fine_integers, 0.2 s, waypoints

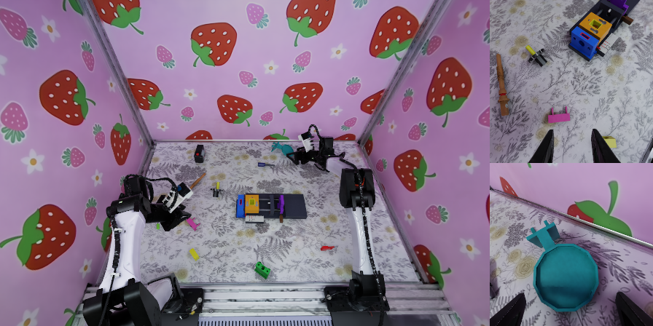R 651 -194 29, 60 67 -44, 64 -73 -25, 88. L 240 271 182, 41 -53 -74, -79 -61 0, 36. Camera -123 66 883, 64 0 -77, -1 -100 0
65108,-19352,2862,-21817,-6287,-11987,8783,23993,27112,18184,23909,-11747,9194,3579

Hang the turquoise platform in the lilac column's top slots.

65807,-18336,3344,-21732,-6401,-12075,8884,24007,27117,18188,23909,-11740,9181,3634
